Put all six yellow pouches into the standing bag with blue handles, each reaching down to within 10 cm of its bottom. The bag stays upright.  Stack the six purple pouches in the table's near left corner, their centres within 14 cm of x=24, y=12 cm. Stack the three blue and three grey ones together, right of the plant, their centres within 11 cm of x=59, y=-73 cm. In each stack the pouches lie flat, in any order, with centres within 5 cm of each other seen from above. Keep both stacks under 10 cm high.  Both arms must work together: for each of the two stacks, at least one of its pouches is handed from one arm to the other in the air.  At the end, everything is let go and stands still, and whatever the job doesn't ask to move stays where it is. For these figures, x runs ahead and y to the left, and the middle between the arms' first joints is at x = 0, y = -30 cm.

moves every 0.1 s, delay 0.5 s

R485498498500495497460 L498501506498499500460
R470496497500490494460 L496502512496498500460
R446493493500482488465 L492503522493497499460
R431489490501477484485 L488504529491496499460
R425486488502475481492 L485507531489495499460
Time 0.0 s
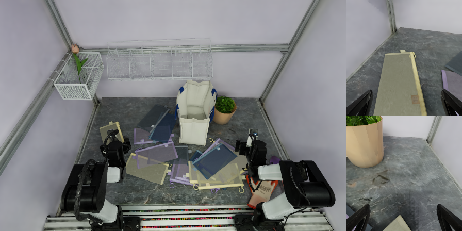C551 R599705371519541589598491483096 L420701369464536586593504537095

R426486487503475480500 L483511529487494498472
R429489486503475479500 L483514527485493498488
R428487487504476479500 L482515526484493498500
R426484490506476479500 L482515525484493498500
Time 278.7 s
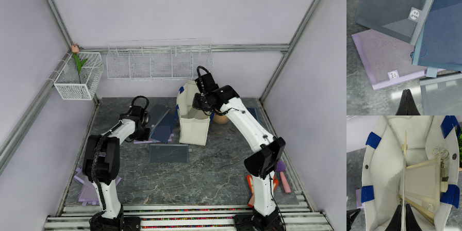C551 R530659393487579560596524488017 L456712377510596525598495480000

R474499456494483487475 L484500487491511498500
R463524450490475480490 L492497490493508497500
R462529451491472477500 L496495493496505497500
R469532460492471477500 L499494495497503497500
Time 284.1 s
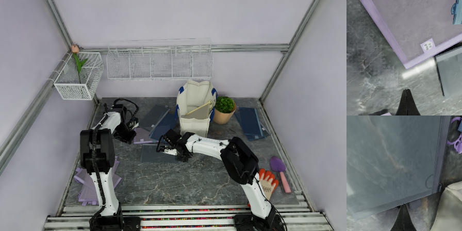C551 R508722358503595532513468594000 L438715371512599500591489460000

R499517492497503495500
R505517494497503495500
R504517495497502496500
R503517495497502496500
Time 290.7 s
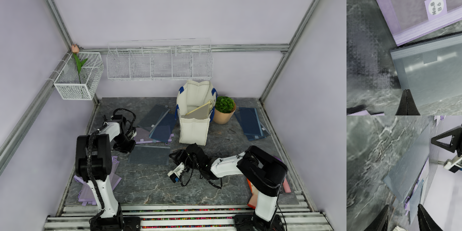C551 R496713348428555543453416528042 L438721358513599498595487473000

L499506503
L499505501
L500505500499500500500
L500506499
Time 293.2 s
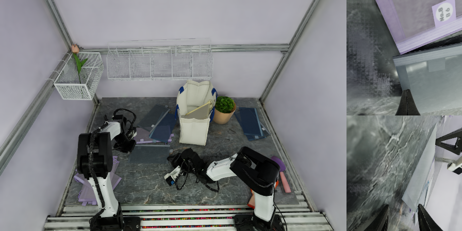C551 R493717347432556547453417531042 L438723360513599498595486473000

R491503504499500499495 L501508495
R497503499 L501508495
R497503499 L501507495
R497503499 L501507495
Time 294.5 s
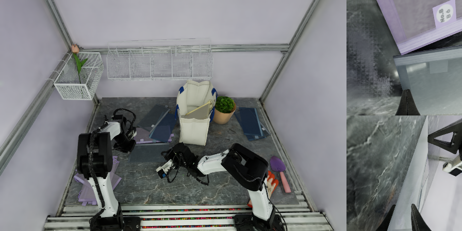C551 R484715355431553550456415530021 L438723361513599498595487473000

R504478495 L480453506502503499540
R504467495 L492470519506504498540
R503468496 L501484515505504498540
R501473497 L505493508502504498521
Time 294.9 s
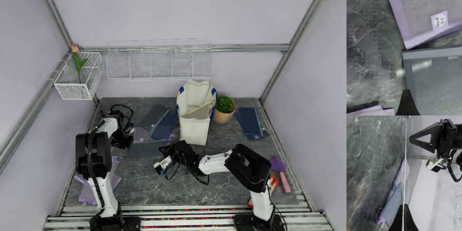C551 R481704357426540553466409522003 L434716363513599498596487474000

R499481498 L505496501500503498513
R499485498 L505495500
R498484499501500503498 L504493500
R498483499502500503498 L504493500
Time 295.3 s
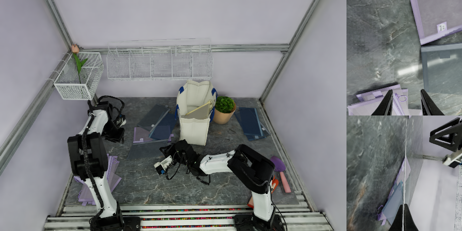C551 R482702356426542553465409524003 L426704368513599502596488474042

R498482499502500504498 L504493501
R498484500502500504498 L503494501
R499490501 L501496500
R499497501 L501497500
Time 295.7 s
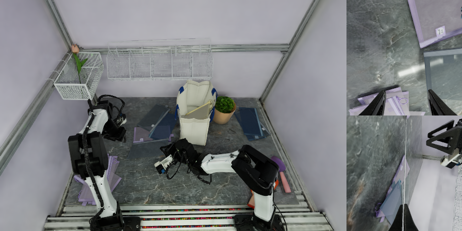C551 R482701356427543553465410525003 L427704368514599502596487473058

L500498500
L500498500
L500498501
L500498501
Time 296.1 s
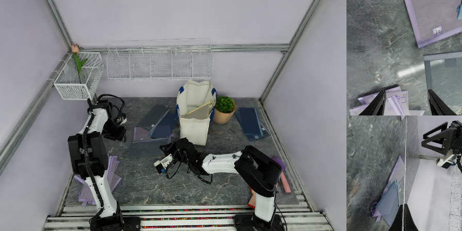C551 R482697355426541553467409524003 L427703369515599502595487472058

L500498501
R500502500 L500498501
R500503500 L500498501
R500503500 L500498501
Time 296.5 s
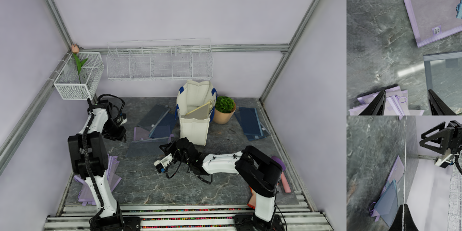C551 R482696355426540554468408523003 L427703368515599502595486472058

R500503500 L500498501
R500503500 L500498501
R500503500 L500498501
R500503500 L500498501
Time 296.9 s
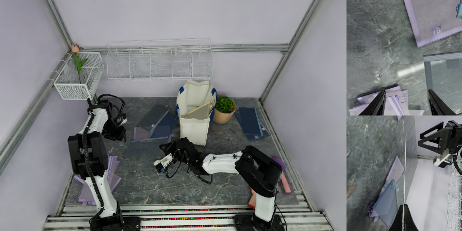C551 R482695355425539554468408523003 L427703368515599502595486472058

R500502500
R500503500
R500502500
R500502500
R500502500
R500502500
R500502500
R514485487502502500498 L501502514504500499500
R527469473504504500498 L502504530508501498500
R540449466507507502498 L505506542511501497500
R543431467510509506498 L508514548511502496500
R546427479512513509498 L512523547509502495500
R551438486511516508498 L514526547509502495500
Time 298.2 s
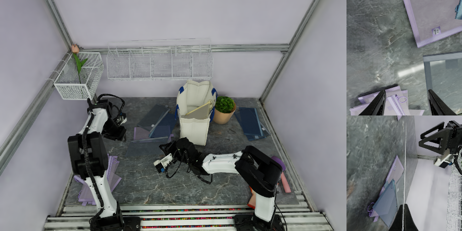C551 R482696355425539554468408523003 L427702369515599503595487472059

R557450494509519507498 L516523547510502495500
R561454500508520507498 L517520549511501495500
R567459508508524507498 L518520549511501494500
R572464515507526508498 L519521549511501494500
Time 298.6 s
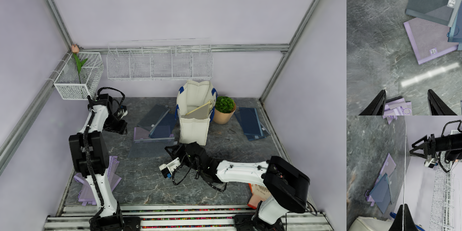C551 R491679345425531559474405517003 L429700380516597515594489468059

R578476522505529507498 L521523547510501494500
R582484527504532506498 L523523546510502494500
R582492529502533505498 L524522546511502494500
R582496530501533505498 L525522546511502494500
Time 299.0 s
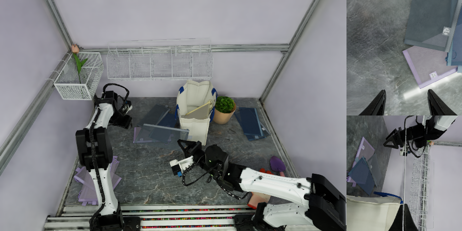C551 R506658342433514573488401508003 L434702394520595526593490464059

R582502530499534505498 L525522546512501494500
R582507529499533505498 L525523546512501494500
R580512528498533504498 L527523545512502494500
R580515527497532504498 L527522546513502494500
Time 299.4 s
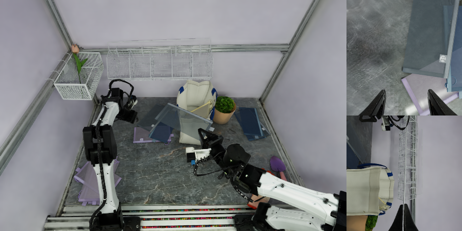C551 R528646349454502589499400501002 L440704407525590536591491460059

R577518527497531505498 L529520545514502494500
R575520527496530505498 L530518543514502494500
R572522526496528505498 L531516542515502494500
R570520525497526505498 L533514542516502494500
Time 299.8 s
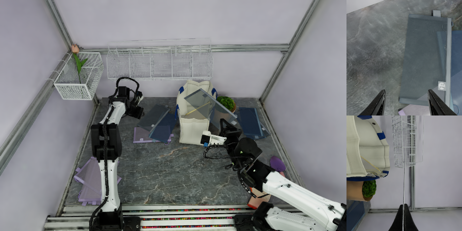C551 R552645360487500599504400500002 L448706419530584545589492456059

R567521525497524505498 L534514540516502494500
R564524526497523505498 L535515539516502494500
R557532527495520505498 L533518533515502495500
R551538528494517505498 L530522529513501495500
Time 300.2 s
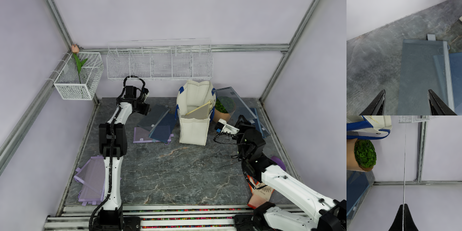C551 R577653370521507598507400505002 L458708431535576555588494452059

R541545528493514505498 L522524522510501496500
R534550529492511504498 L515524519509500497500
R522549527492508504498 L506521513506499498500
R514547524493506503498 L501518510504498499500
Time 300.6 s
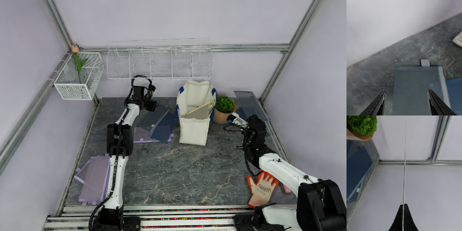C551 R599665380545517588512401513002 L469708441540565565586498448059

R507534517496504502498 L498517508503498499500
R504526512498504502498 L498518507
R504511506500503501498 L498519506
R504500503502503500498 L498520505
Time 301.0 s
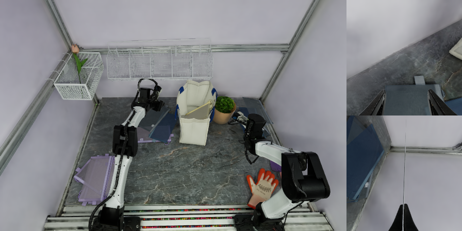C551 R612683390556529577518404523002 L477710446544558569584501446059

R504495500502503500498 L498520504
R504495499502502500498 L497515502
R504496499 L498507502
R504497498
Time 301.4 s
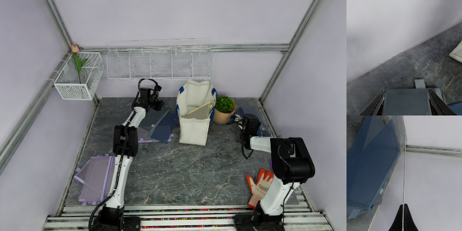C551 R613697396558537573521407531002 L478710447544555571584501446059

R504497498 L499499501
R504497498 L499500500
R503497499
R502498499
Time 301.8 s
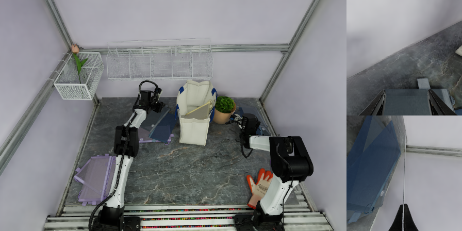C551 R613697397558537573522407530002 L478715448544555571585501447059

R500498499
hold
hold
hold
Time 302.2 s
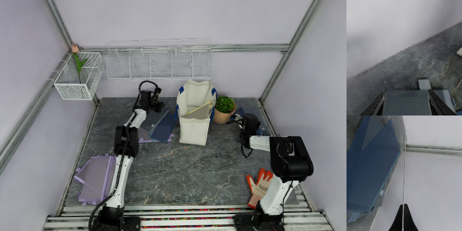C551 R614697396558537572522407530002 L477715449544554572585502447059

R502507502 L500499500500500500471
R505516505 L501499501501500499471
R505519504 L502498502501500498484
R503523503 L503497503502500498500
R499519501497499500540 L504498504503501497500
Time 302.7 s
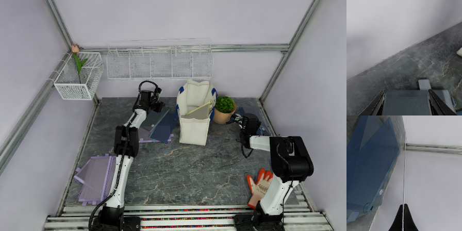C551 R614697396559536572522407529002 L477715449544554572585502447059

R498515501497499501540 L504498505504501497500
R497522499492499505527 L505499505504501497500
R496532498486498509500 L505499505504501497500
R495541497481498513500 L505499504504501498500
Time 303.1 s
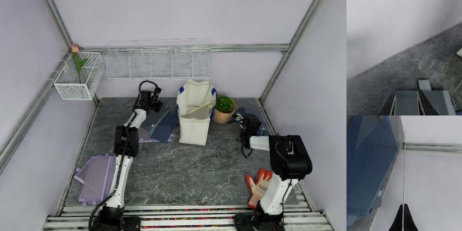C551 R616698397560535572522406527002 L477714449544554572585501448031

R495548495477498516500 L505499503503501498500
R487544484477498515500 L505499502
R479539472477498514500 L504500501
R472531464479498513500 L504501500
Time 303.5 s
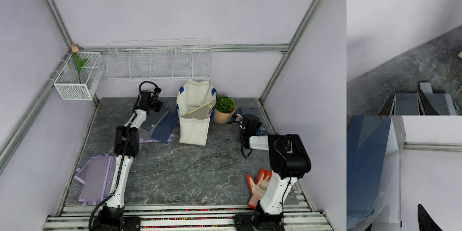C551 R616699397560536571524407528041 L478715450544552573586501448031

R469519462482498512500 L504500500
R470492466488497509500 L504500500
R475473468491498506500 L504501499
R468485462494503513500 L504501499
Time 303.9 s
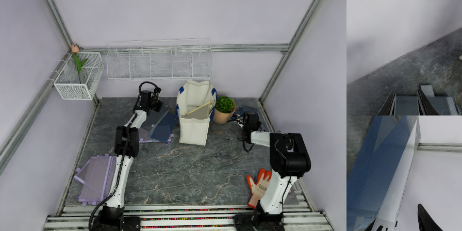C551 R616706397555552565535415539041 L478714451544550575586502449031

R459505455497507521500 L503500499
R449525450497511528500 L502501499
R446536445496513532500 L501502499
R446533447497515533500
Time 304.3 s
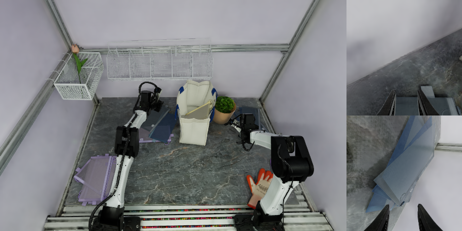C551 R609707389549564559542423549041 L478714451544549575586502448031

R445526450500517534500 L500502499
R444521453500517535500 L500502499
R443519454500518535500 L500502499
R443517456499518535500 L499502499
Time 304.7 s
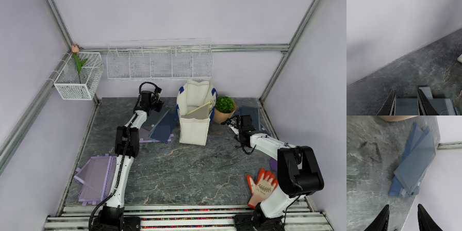C551 R597703379540570559558431544041 L479714451545549575585501448031

R442516457498518535500 L499502499
R441514461497518535500
R441511464496518535500
R438508470496517535500
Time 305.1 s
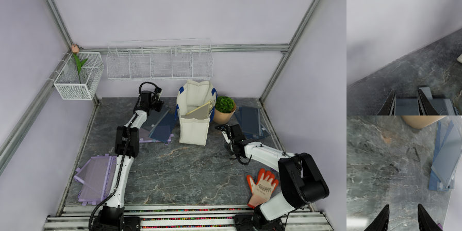C551 R579709367524578557582452532041 L479714451545548575585501447031

R437505475496517535500
R433502482496517535500
R431502487494516535500
R426501494493516534500
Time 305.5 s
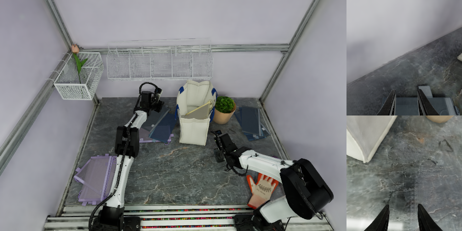C551 R560712356505582557597481518041 L479715451545549574585501447031

R421497499494515535500
R418494503494515535500 L500498501
R418493503494514534500
R419493505493513534500
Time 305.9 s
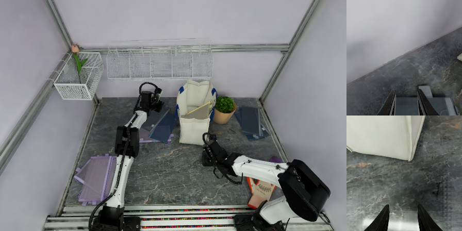C551 R540711350485580558599515504041 L479715451545549574585501447031

R419493506493512534500
R419494507493512534500
R419494507493511533500
R426495505493510531500
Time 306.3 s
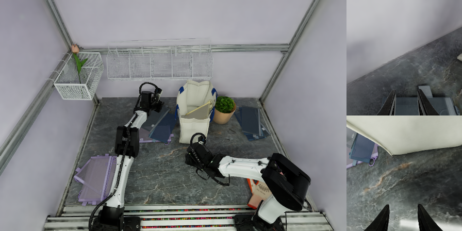C551 R516710350467574559588547489041 L479715451545549574585501447031

R434495505494509528500 L500498501
R451497504495508522500
R463500503496506517500
R480504501497504509500
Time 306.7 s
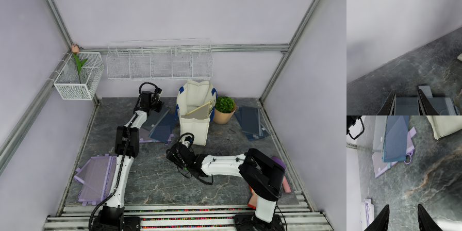C551 R490707353451562561565573477041 L479715451545549574585501447030

R490507500498502503500
R496510498 L500503499
R497511497 L499503499
R497512497 L500503499
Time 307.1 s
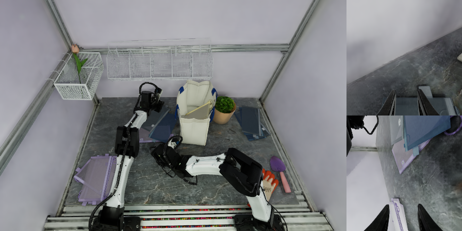C551 R470704355440549563539587469041 L479715451545549575585501447030

R497512497500499497500 L500503499
R497512496 L500503499
R499510497 L499502499
R499504498 L499502499
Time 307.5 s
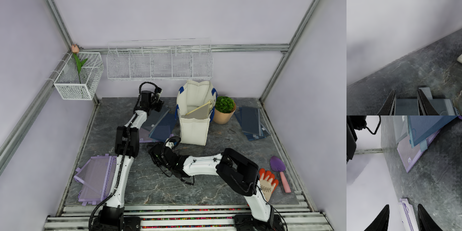C551 R467702356439546564531589466041 L479714451545548575585501447030

L500502499
L500502499
L499502499
L500502499
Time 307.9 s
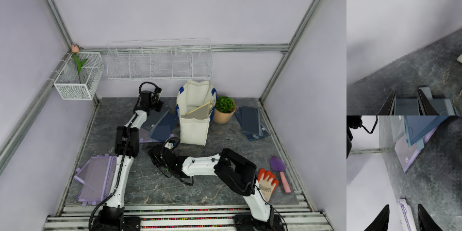C551 R466705355439547564532588465041 L479714451545548575585501447030

L500502499
hold
hold
hold
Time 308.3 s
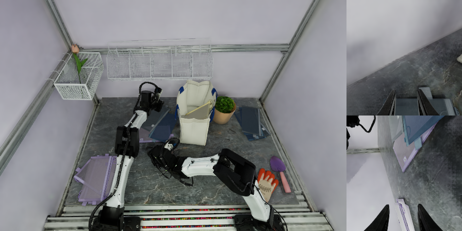C551 R466705355439547564533588466041 L479714451545548575585501447030

hold
hold
hold
L500507501
